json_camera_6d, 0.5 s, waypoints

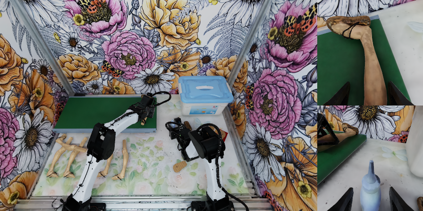R 94 121 1023, -32 -57 75, 94 -27 20, 54. L -75 29 1066, 9 -6 99, 97 25 -7, 58. Camera 901, 0 -65 -76
{"right": {"position": [0.094, 0.121, 1.023], "rotation": [-0.083, -0.774, -0.627, 0.942, -0.266, 0.204], "gripper": 0.054}, "left": {"position": [-0.075, 0.029, 1.066], "rotation": [0.242, -0.967, -0.082, 0.966, 0.248, -0.068], "gripper": 0.058}}

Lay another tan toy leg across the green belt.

{"right": {"position": [0.107, 0.143, 1.001], "rotation": [-0.083, -0.798, -0.597, 0.943, -0.256, 0.211], "gripper": 0.055}, "left": {"position": [-0.082, 0.022, 1.034], "rotation": [0.220, -0.973, -0.069, 0.973, 0.224, -0.054], "gripper": 0.058}}
